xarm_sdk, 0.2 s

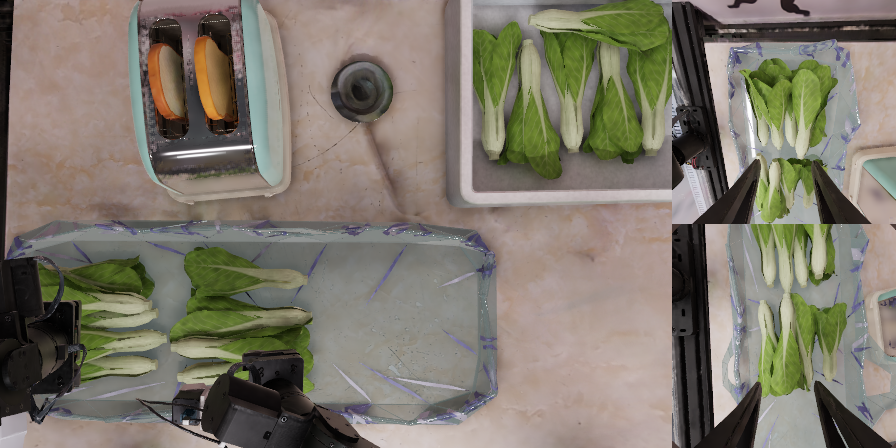R 203 137 146, 14 42 -90, 99 -4 13, 56. L 255 374 174, -1 20 -98, 100 1 -1, 56. Camera 366 10 953, 4 3 -100, 0 -100 -3
right.set_servo_cartesian([202.7, 136.5, 146.1, 171.5, -24.7, 91.1])
right.set_gripper_position(506)
left.set_servo_cartesian([255.1, 373.8, 174.3, -179.4, -11.4, 90.5])
left.set_gripper_position(503)

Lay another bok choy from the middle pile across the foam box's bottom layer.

right.set_servo_cartesian([205.9, 144.7, 137.6, 171.1, -25.5, 91.3])
right.set_gripper_position(458)
left.set_servo_cartesian([255.0, 373.8, 174.4, -179.4, -11.4, 90.5])
left.set_gripper_position(500)
